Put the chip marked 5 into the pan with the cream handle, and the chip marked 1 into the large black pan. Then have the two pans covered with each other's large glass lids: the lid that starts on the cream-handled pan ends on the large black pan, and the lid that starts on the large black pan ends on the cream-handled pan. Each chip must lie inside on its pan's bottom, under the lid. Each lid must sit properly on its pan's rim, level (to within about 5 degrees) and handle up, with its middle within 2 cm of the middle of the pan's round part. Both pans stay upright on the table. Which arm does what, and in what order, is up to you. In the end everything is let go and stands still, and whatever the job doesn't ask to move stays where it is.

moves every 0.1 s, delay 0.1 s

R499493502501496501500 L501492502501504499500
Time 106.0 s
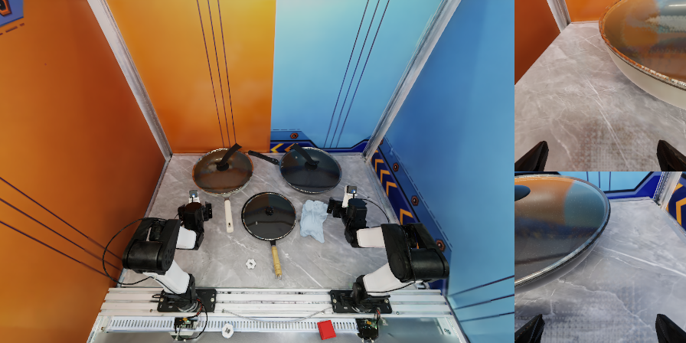C549 R592700383512544589599499487090 L424704380471542586596516525091

R498486504503492501500 L502483504502508498500
R495473507505485502500 L504468507505515497500
R494460511508480502500 L506456511507521496500
R489454519510473503500 L512454518508529495500
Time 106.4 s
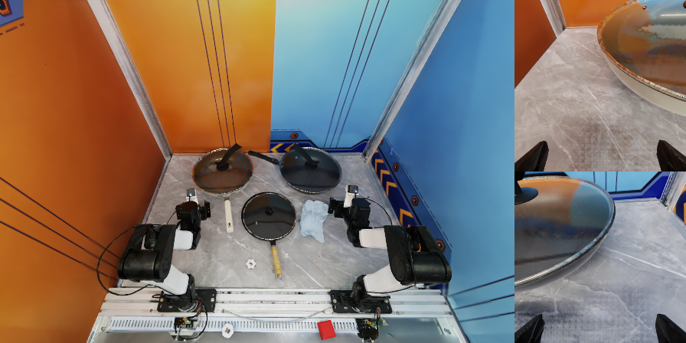C549 R592698383505543590600501493090 L424699381477541589597512519091

R483455524512467503500 L518456525508534494500
R477467528511463503480 L526468531508539494480
R473480530510461503480 L531477533508541493480
R470490533510460503490 L534489536508542493489
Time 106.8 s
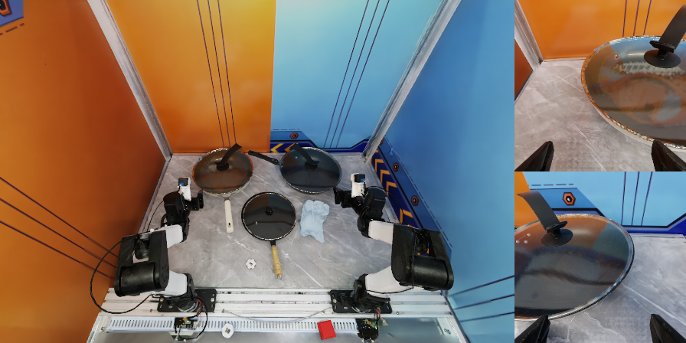C549 R590685392480532592598505520076 L425687389504533594600505494076

R470490534512461503500 L533490537511542493500
R470487536515461504500 L533486539514542493500
R471486537516461504500 L531482540516541493500
R472490535515467503500 L531484538516536494500
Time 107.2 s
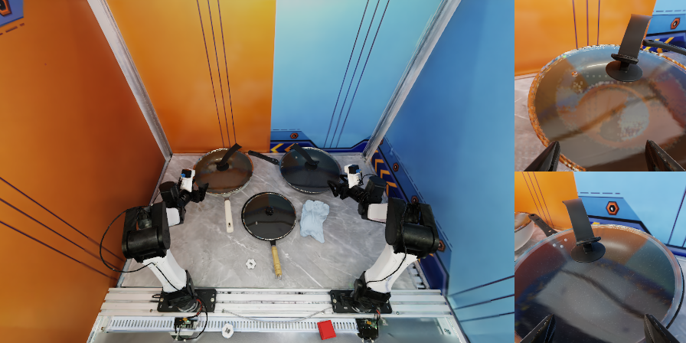C549 R583686405447524581584507553070 L432689403541526587591495459071

R473494532512472502500 L530488536514530495500
R475499525508481501500 L527494528510521497500
R476501521505488501500 L524497523507513498500
R479503513503493500500 L522497515504508499500
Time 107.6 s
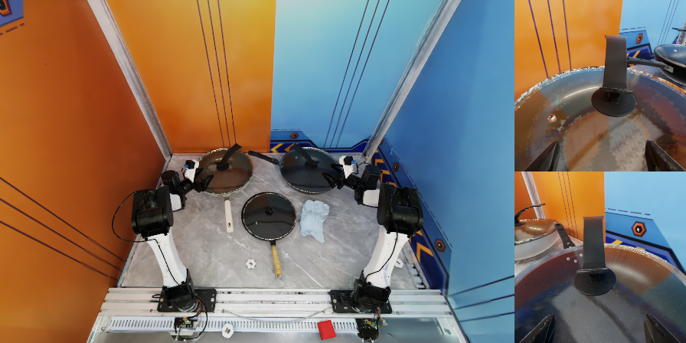C549 R577685417429514569570503572070 L438688416562515577578497437071

R485503510502496500500 L516498511503505499500
R493502507 L509498507502503499500
R498501506 L504499505
R499501504 L503499504
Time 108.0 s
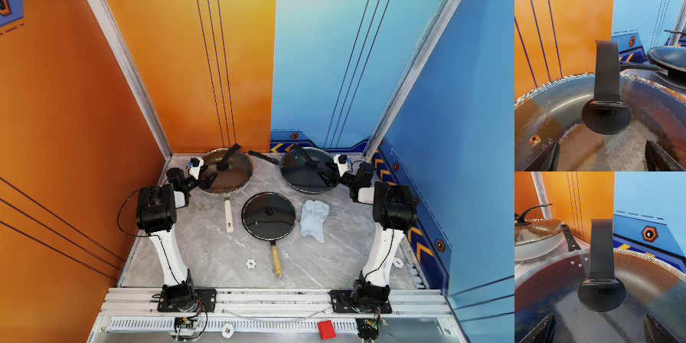C549 R573686419426513566566501575070 L442687419566513574575498434071

R499501504 L503499504
R499502504 L503499504
R499502504 L503499504
R499502503 L503499502
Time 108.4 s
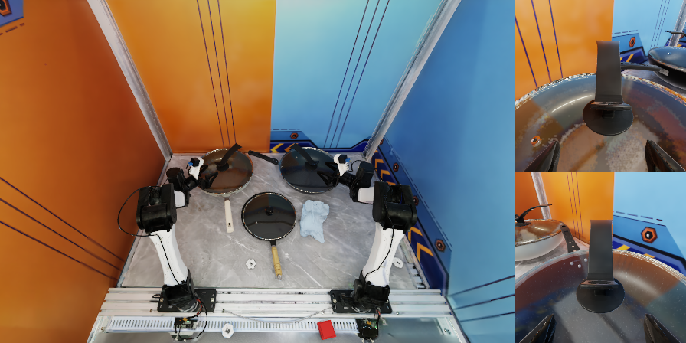C549 R573686420426512566566501575070 L442688419566513574575498434071

R498501501 L503499500
L502499500
hold
hold
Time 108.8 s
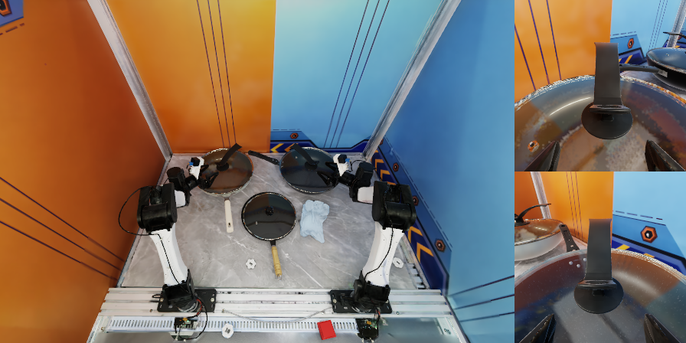C549 R573686420426512566566501575070 L443687419567512574574499433071

hold
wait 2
R494501505 L506500505
R488501510501501500500 L512499510
R481501515 L518499515500500501500
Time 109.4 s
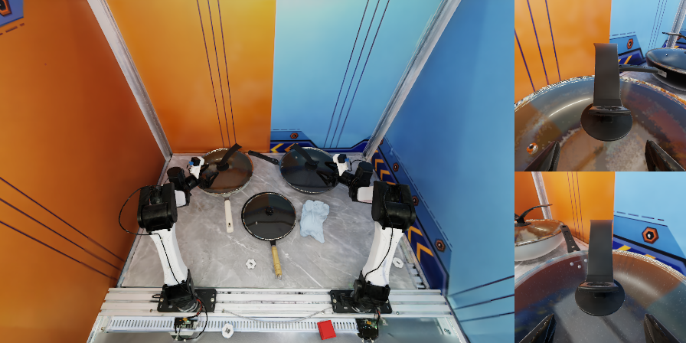C549 R572686421425512565565501576070 L444687420568511573573499432071

R479502518501504499500 L519499518
R483502519501505499500 L515501518499498502500
R489501518501506499500 L510503516498496502500
R498501513501506499500 L502506511497496501500
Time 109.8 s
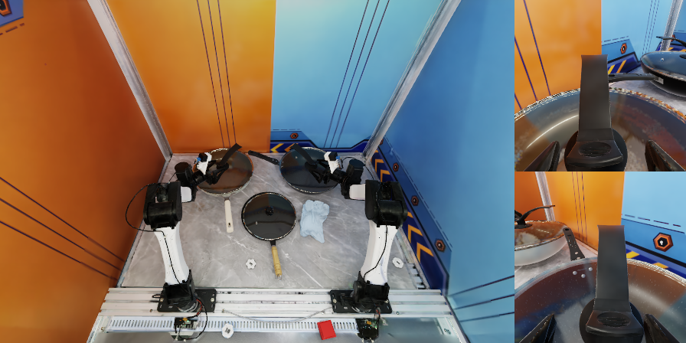C549 R563686425424511564564500577070 L452685425570510570571501429071

R503501509500506500500 L497507506497496501500
R506501506500505500500 L495507504497496501500
R505501504500504500500 L495506503497496501500
R504502503500503499460 L495505503498496501460
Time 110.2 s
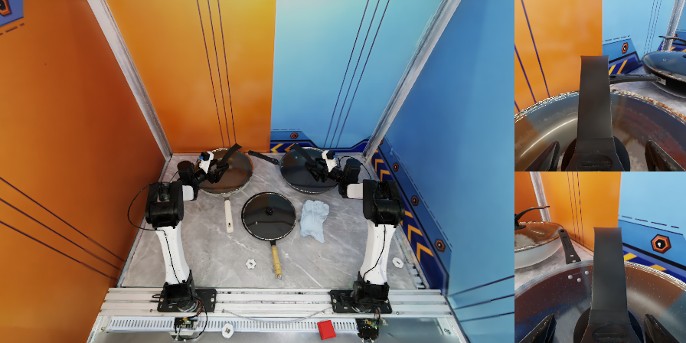C549 R562686427425511565566499575070 L453685426570511571571501430071

R504501503500503499460 L495504503498497501460
R504502503500502499460 L496503502498498501460
R501502499500500500464 L498503500498499501464
R501502499500500500465 L498503500499499500464
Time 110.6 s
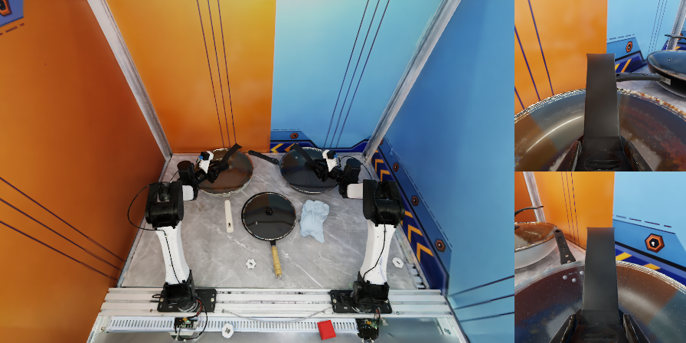C549 R563686428427511568568499573036 L452686427568512572573501432037

R501502499500500500465 L499503499499500500464
R501502499 L499503499
R501502499 L499503499
R501491500 L500492499
R500481499502500500490 L500482499501500501490
R500460499504500499490 L500461499503500501490
R500439499506500499490 L500441499505500501490
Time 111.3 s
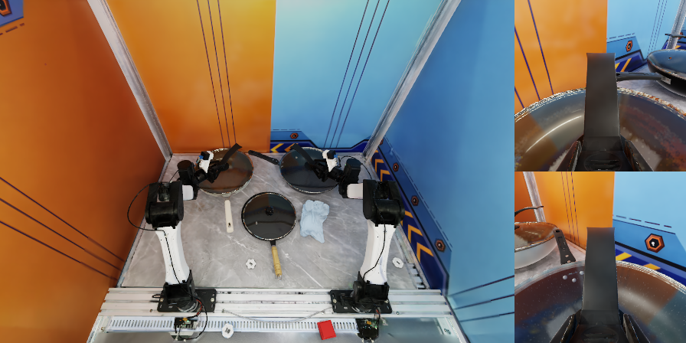C549 R563686428427511568568499573036 L452686427568512572573501432037

R500419500507500499490 L501420499508500500490
R500399500511499500490 L501401500512500499490
R500387501517499499490 L501391501517500499490
R499376500524498499490 L501382502523501499490
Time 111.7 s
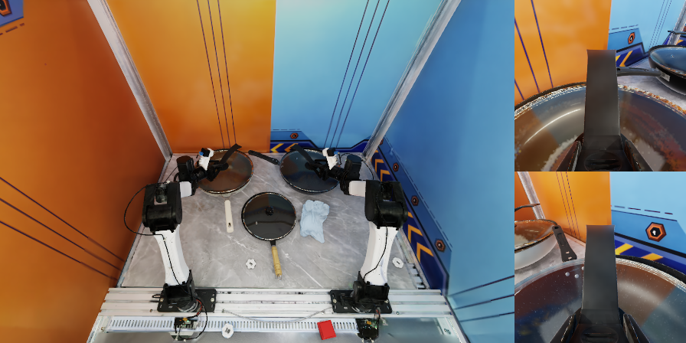C549 R564686427428521567569509572036 L452684426566523571574493433037

R498378500529498499490 L502385502528502500490
R497382499531497499490 L503388502531503500490
R497389498531497498490 L504391501533504501490
R497395498530497499490 L505392500534504501490
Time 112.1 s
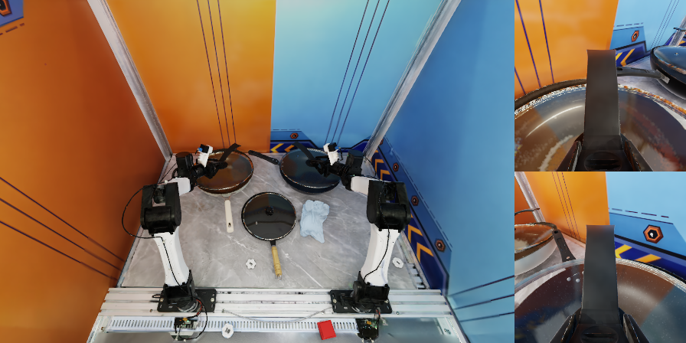C549 R564681428429523567570512571036 L451683426565528571576487436037

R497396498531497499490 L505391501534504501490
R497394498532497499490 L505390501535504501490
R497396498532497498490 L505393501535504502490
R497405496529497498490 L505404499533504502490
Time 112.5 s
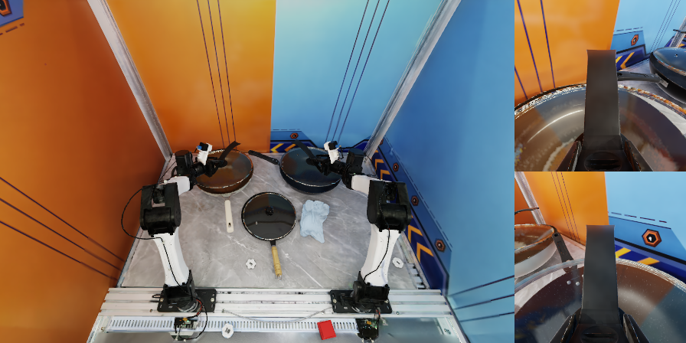C549 R564679429429523567570511570036 L451680427565527571576487436037

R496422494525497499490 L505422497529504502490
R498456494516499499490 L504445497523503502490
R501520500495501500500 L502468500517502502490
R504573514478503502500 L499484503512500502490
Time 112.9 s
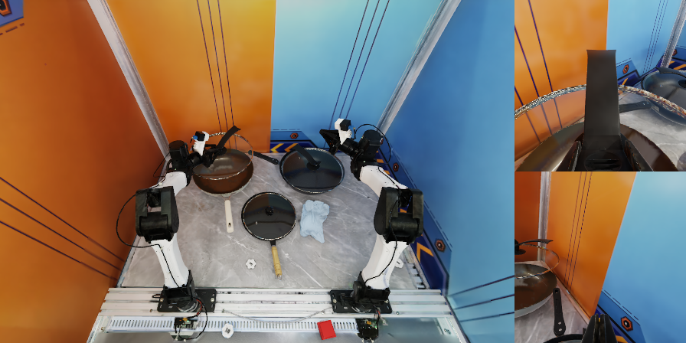C549 R562634424425492566565474571000 L453658426568513572573500431037

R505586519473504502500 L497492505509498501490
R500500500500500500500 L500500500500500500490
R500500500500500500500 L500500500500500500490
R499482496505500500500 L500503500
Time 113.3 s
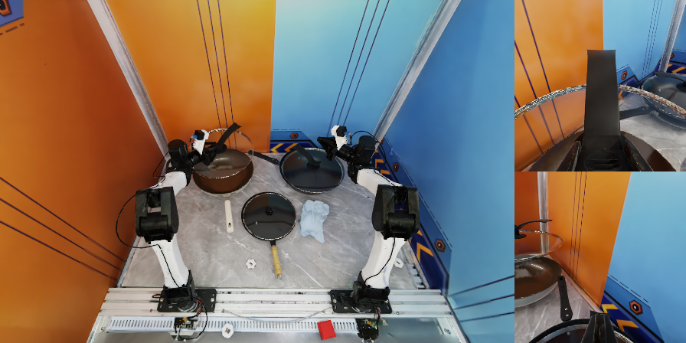C549 R562646426425498566565481573000 L453655426569509572572504430037

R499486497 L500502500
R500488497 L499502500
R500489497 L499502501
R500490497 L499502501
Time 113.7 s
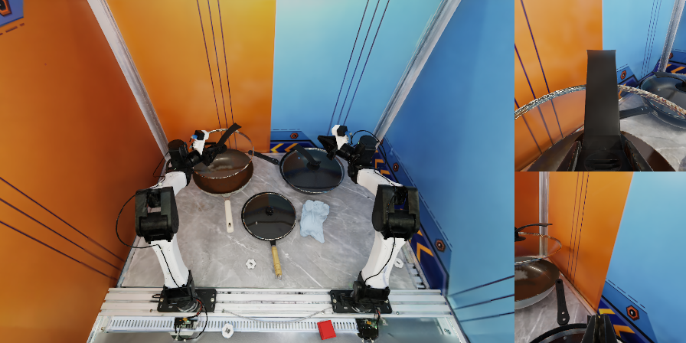C549 R562645426425496566565479573000 L453655426569509571571504430036

R500490497 L499502501
R500490497 L499502501
R500491498
R500493498
R500496500
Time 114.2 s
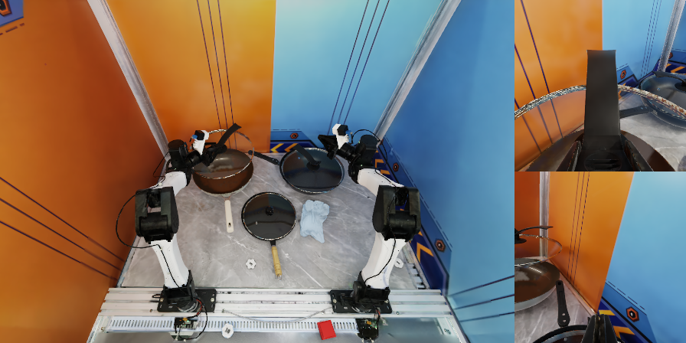C549 R562643425425496566565479573000 L453656426569510571571503430036

hold
hold
hold
hold
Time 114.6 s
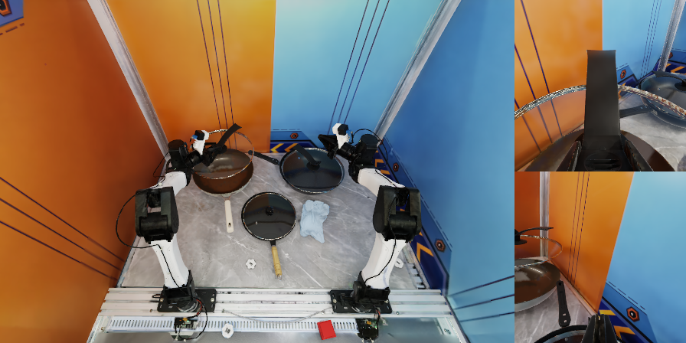C549 R562643425425496566565479573000 L453656426569510571571503430036

hold
hold
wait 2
R507508498496500499540
R513516495491501499540
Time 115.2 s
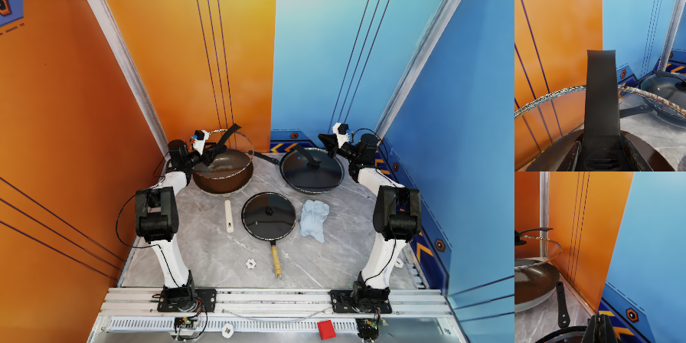C549 R562642425425496566565479573000 L453656426569510571571503430036

R523530491484502498540
R532540486479502497531
R530562485479502497523
R523580486480500498508
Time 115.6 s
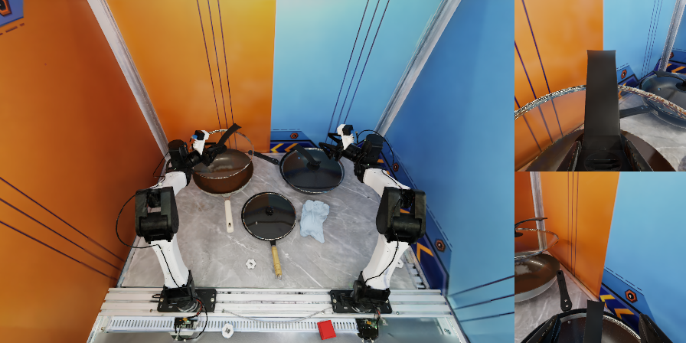C549 R570647424428505569568488572066 L453656426569510572572503430036

R509588489485498499500
R502584493490497499500
R498574497495497500500
R499563497498498500500
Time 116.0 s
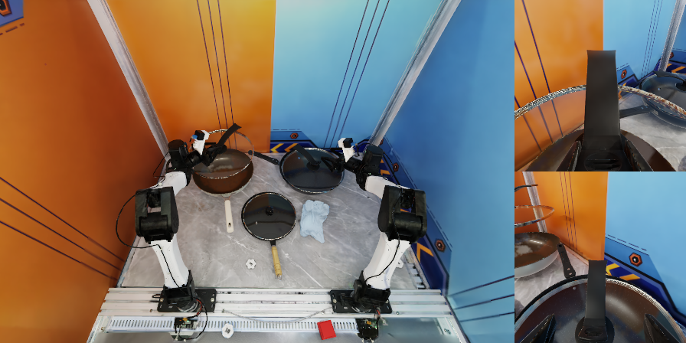C549 R574667422429515569569498572070 L453656426569510572572503430036

R499544497
R499531497
R499522497
R499520496
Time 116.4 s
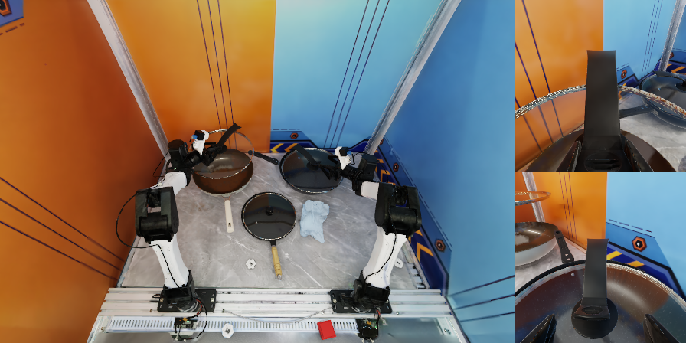C549 R574677422429515569569497572070 L453656426569510572572503430036

R498522495498498500500
R498524494496498500500
R498525494496498500500
R498525494496498500500
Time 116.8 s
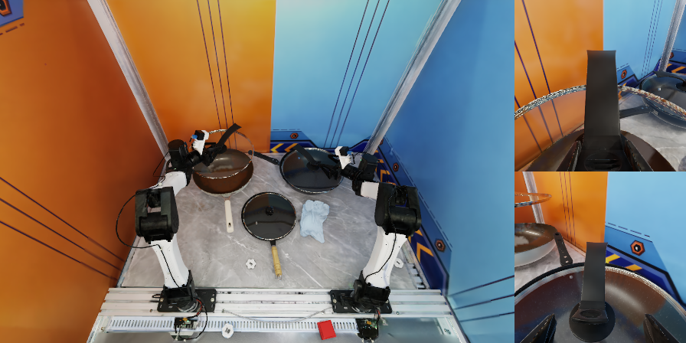C549 R574676422429514569569495572070 L453656426569510572572503430036

R499522495496498500500
R499513497
R500503499
hold
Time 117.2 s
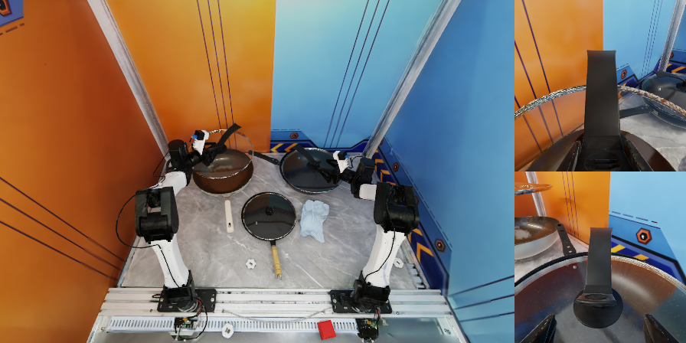C549 R573683421428517567568498573070 L453656426569510572572503430036

hold
hold
R497505503500502500500
R492510505500505499500
R485512512500505498500
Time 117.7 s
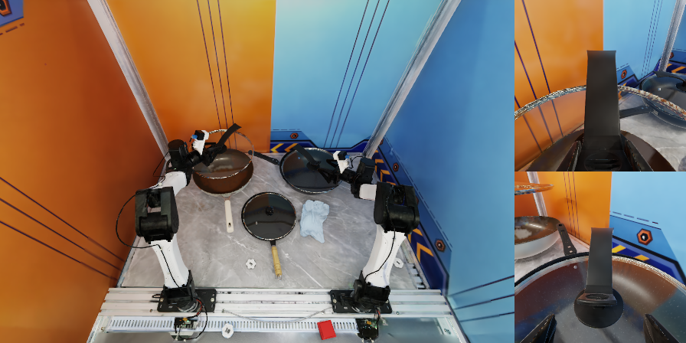C549 R573682421428517567568498574070 L453656426569510572572503430036

R480513517500505499500
R479508520500504499500
R484500522501504500500
R492493518502504500500
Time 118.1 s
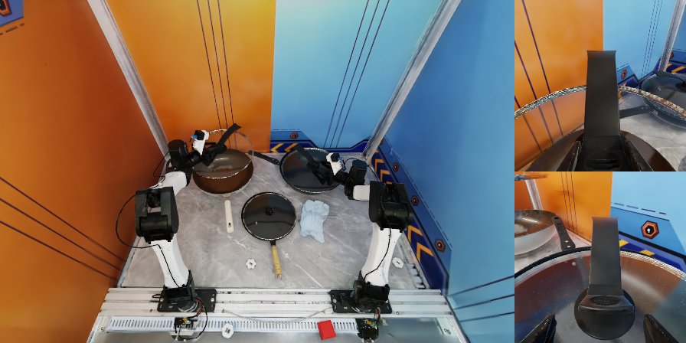C549 R568688424430519568569497572070 L453656426569510572572503430036

R496495512501503500500
R498496508
R498496507
R498496507
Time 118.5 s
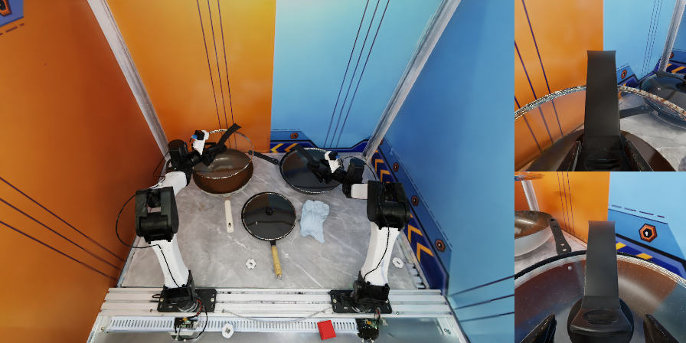C549 R567687426431518570570496571070 L453656426569510572572503430036

R498496507
R497496506
R498498503
hold
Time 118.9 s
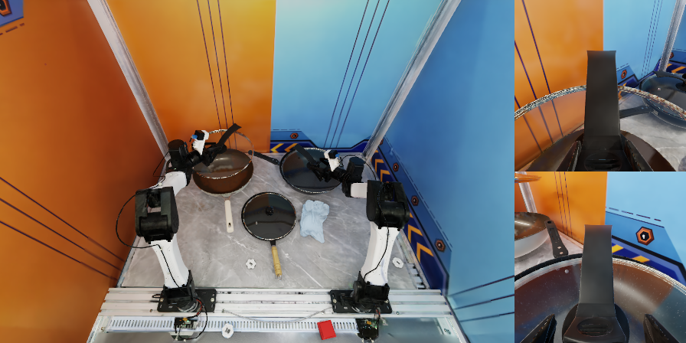C549 R567686427431518571571495570070 L453656426569510572572503430036

hold
hold
hold
R500501500500500500460
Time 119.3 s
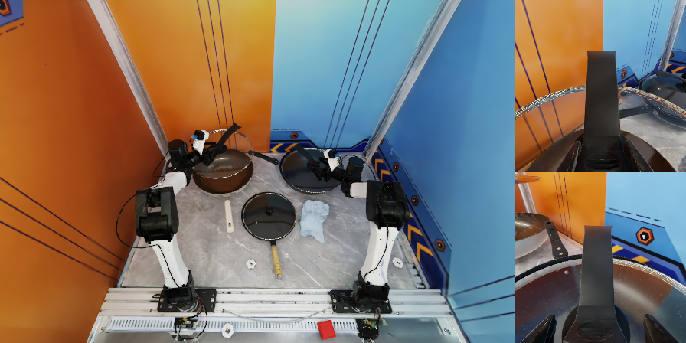C549 R567686427432518571571496570070 L453656426569510572572503430036

R500500500500500500460
R500501500500500500460
R501500501500501500464
R501500500500501500464
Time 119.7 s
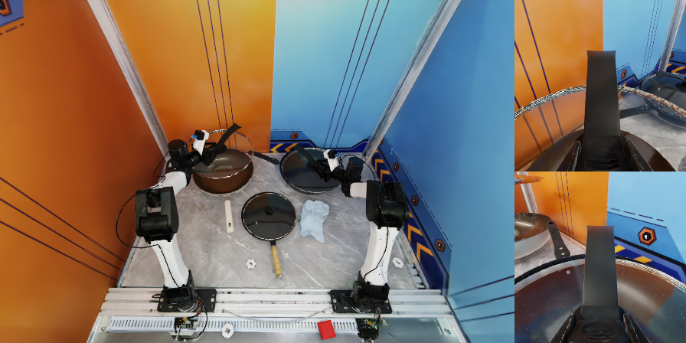C549 R566686427431518570571496571037 L453656426569510572572503430036

R501500500500501500464
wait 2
R501490500501501500490
R501479501502501500490
R501458500504501500490
R501438500506501500490
R502418500508501500490
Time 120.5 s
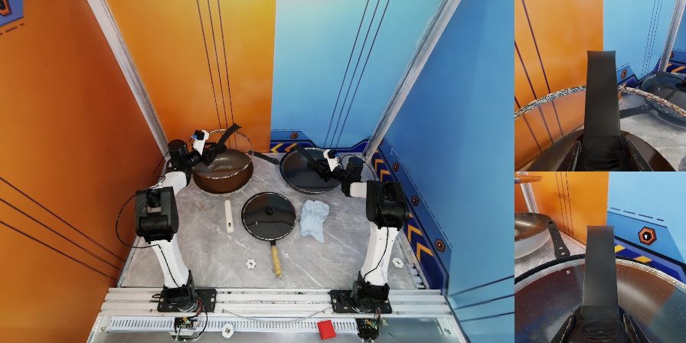C549 R566686427431519570571496571037 L453656426569510572572503430036

R502398501511501500490
R502388502517500500490
R502377503523499500490
R501382502528498499490
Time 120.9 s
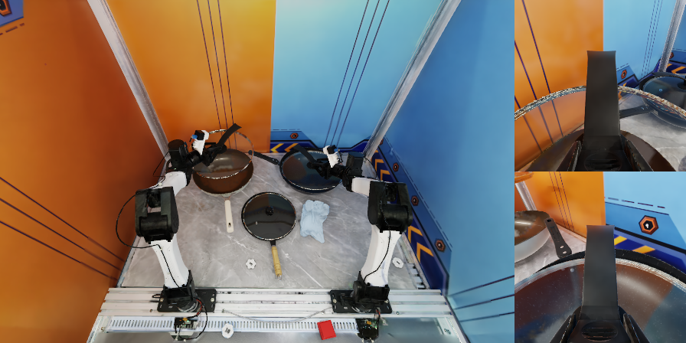C549 R566684427433529569573507568037 L453656426569510572572503430036

R500387500530497499490
R498393498531495498490
R498396497531495499490
R497395498532494499490
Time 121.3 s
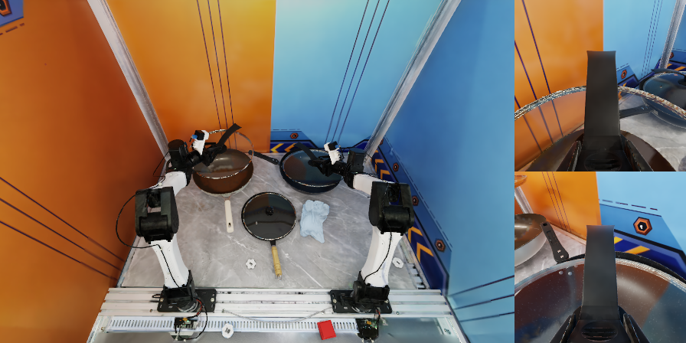C549 R567681428435531569575509566037 L453656426569510572572503430036

R497394498533494499490
R497397498532494498490
R496406496530494498490
R495424494526495499490
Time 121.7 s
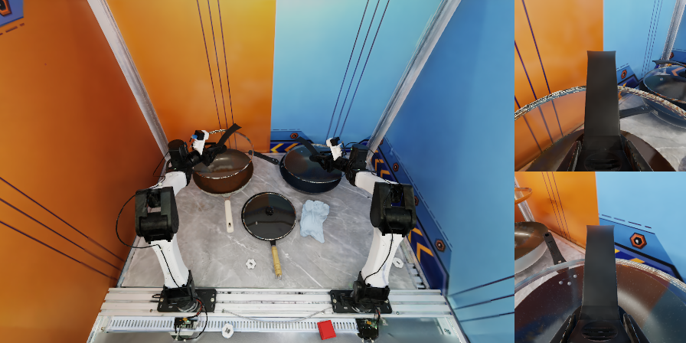C549 R568674429435527571574505567037 L453656426569510572572503430036

R495447495520496499490
R496472498513498499490
R500492502507501499490
R502503505503503499490
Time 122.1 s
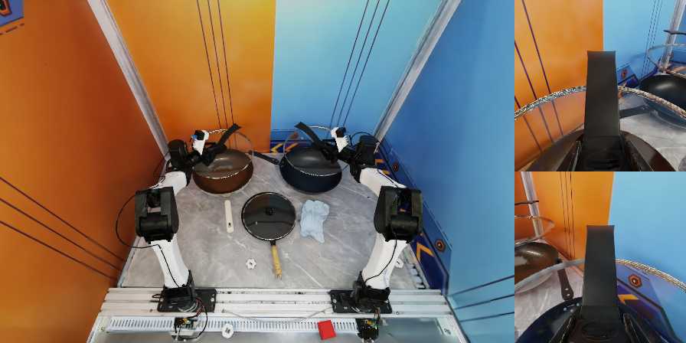C549 R566654427430512570569491571037 L453656426569510572572503430036

R503506505501503499490
R503508505500503499490
R504509505498503499490
R503510504498503500490
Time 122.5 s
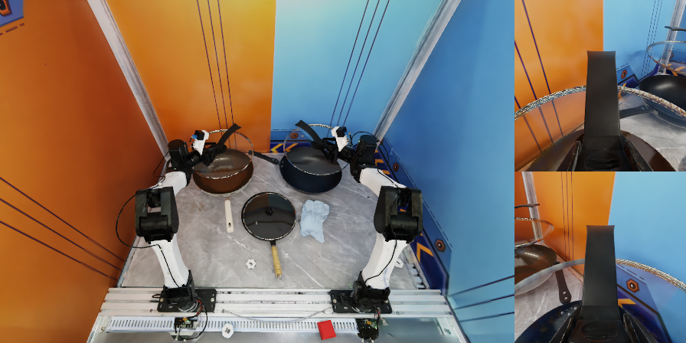C549 R566652427430510571570488571037 L453656426569510572572503430036

R502510503498502500490
R501509502
R501509501
R500509501
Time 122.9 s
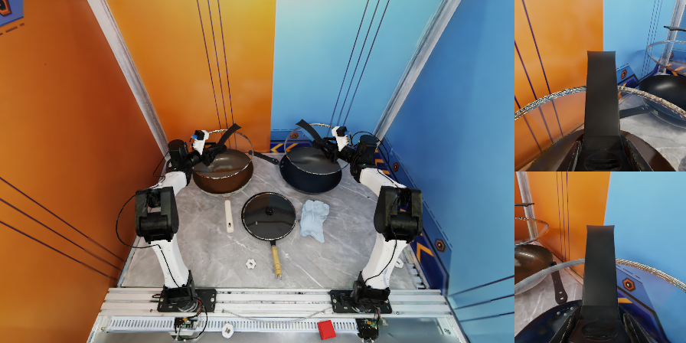C549 R567652428432510572571488569037 L453656426569510572572503430036

R500509501
R506507492498505501490 L513498500
R514503484498510502490 L526497501
R527495468497519503490 L548493502499499500490
R539474455500526504490 L571490501
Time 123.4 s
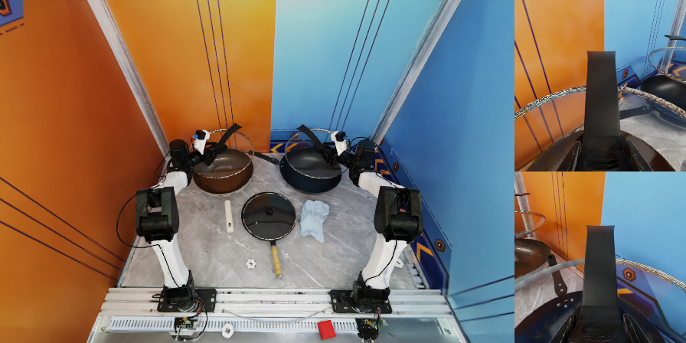C549 R567658426434512574573490567037 L454656427568510572573503431036

R548448448507532503490 L583487501498499499490
R553433449512535503490 L584484501
R553435450513536503490 L577486504498496498490
R552448451510535504490 L569490508498493498490
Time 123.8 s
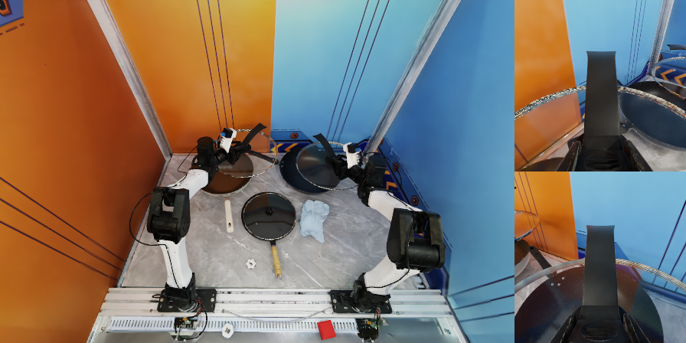C549 R579660410456519588589497545037 L481654426571512569569503428036

R553462451506536505490 L566500512497492498490
R554472451503536506490 L564510514496490499490
R549479455501533506490 L565517514495490499490
R545482461500530505490 L566518513496491499490
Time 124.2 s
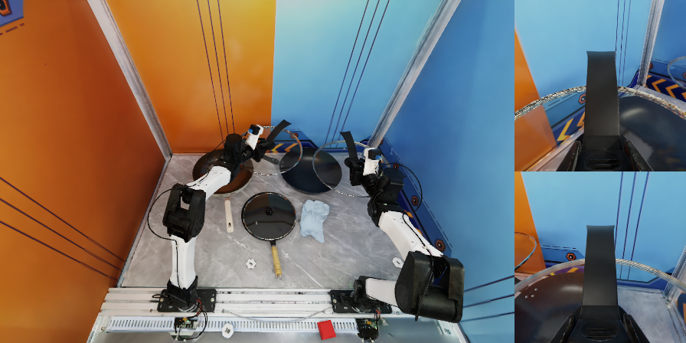C549 R594647392491512599599496510037 L510651426572511569569502428036

R535485472501523504490 L569516510497492499490
R527488479501518503490 L570512508498493498490
R518491486501512503490 L570509507499493498490
R511491491502507502490 L568508508500493497490
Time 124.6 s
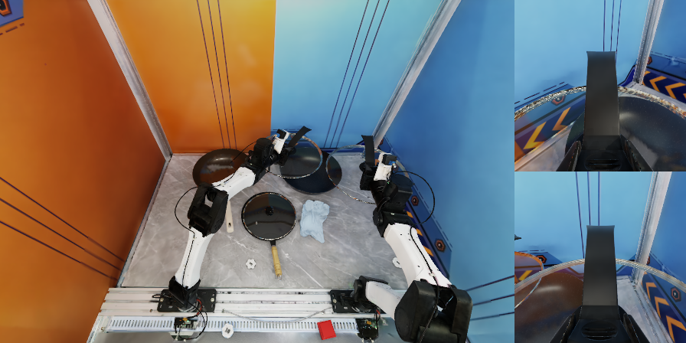C549 R603645384511513599599498489037 L532659427570517570571500429036

R507489494503504501490 L555512508501493497490
R504486495505503501490 L542518507501493497490
R504483496506503501490 L525519506500493498490
R504482496507503500490 L514516508500493498490
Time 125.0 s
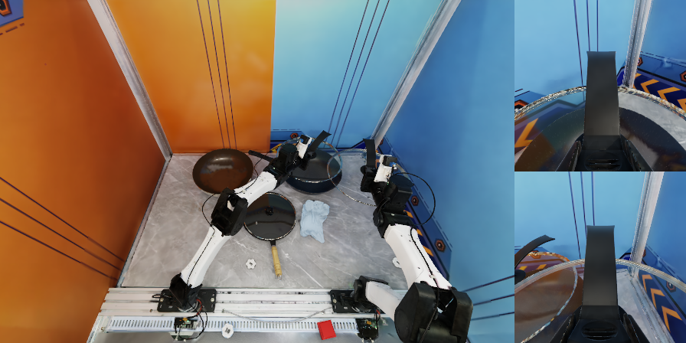C549 R604647383514517597599499486037 L556666427570516569570500429036

R503482497506502500490 L504506510501493498490
R502485498505501500490 L500494510503493497490
R502488500504501500490 L499483507505494496490
R501491501504500499490 L499476505506496495490
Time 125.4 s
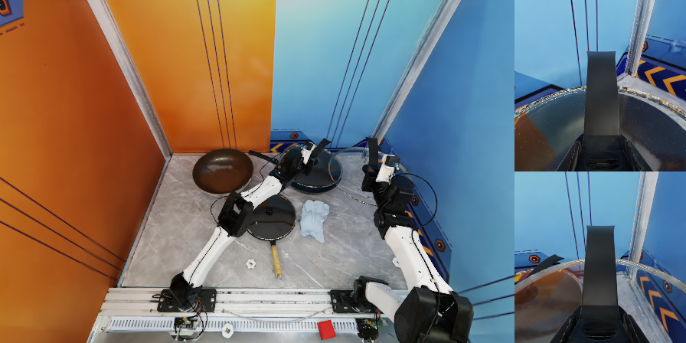C549 R605645382516515598599500484037 L561677428567522571573499431036

R501491501503500499490 L500473503506497494490
R500491501503500499490 L500475503506497494490
R500491501503500499490 L500478502505497495490
R499491501503500499490 L500480502505497495490
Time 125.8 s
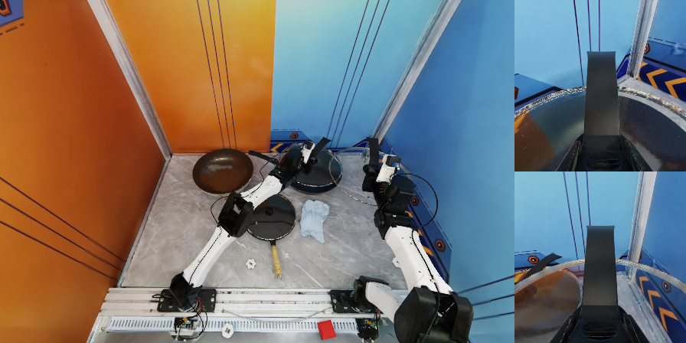C549 R606645382517515597599500483037 L560676428567521572573499432036

R499491501503500499490 L500480502505497495490
R500491501503500499490 L500481502505498495490
R500492501503500499490 L500482502505499495490
R499491501503499499490 L501484501504500496490
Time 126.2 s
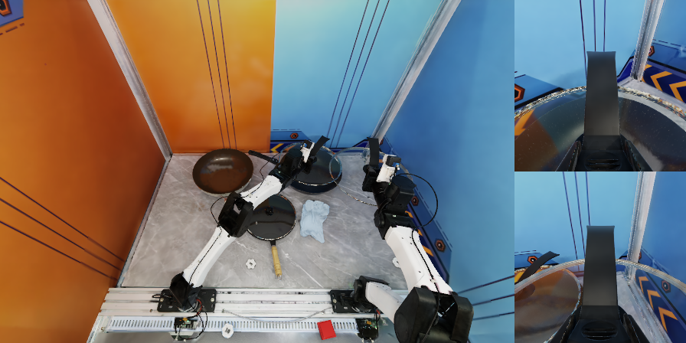C549 R606645382517515597598500483037 L560675429565520573575500434036

R499491501503499499490 L501485500504500496490
R499492501503499499490 L501486500504501496490
R499492501503499499490 L501488500504501497490
R499492501503499499490 L501489500504501497490
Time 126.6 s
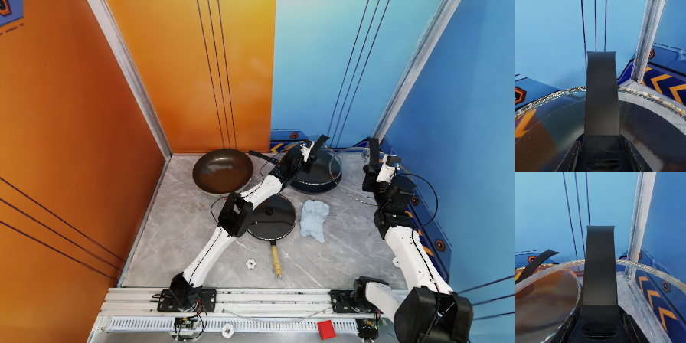C549 R606645382517515597598500483037 L559674430565519574575499434036

R499492501503500499490 L501489500503501497490
R500492501503500499490 L504498499504502497490
R500492501503500499490 L506506498504504496490
R500494501 L507519497504504496490
R500495501 L507533497504505497490
R500495501 L506543497502504499490
